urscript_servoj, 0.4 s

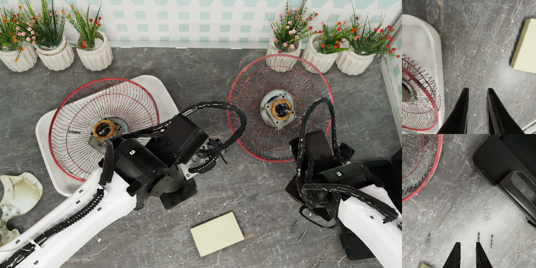R joints 17 87 60 -52 12 55, 291 -253 99, 23 -15 -96, -63 -77 -3, 18. L joints -44 105 93 -59 -1 22, 308 25 158, 24 -18 -95, -88 -46 -13, 18. Camera 72 1 867, 43 -3 -90, -2 -100 2
servoj([0.2897, 1.5116, 1.0516, -0.9143, 0.2081, 0.9538]) # right
rq_move(206) # right
servoj([-0.7678, 1.8271, 1.6217, -1.0362, -0.0153, 0.3830]) # left
rq_move(206) # left

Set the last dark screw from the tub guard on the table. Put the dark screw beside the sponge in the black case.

servoj([0.4431, 1.7355, 1.2865, -1.0605, 0.2038, 1.3584]) # right
servoj([-0.5691, 1.8010, 1.6191, -1.1159, 0.0998, 0.7230]) # left
rq_move(204) # left
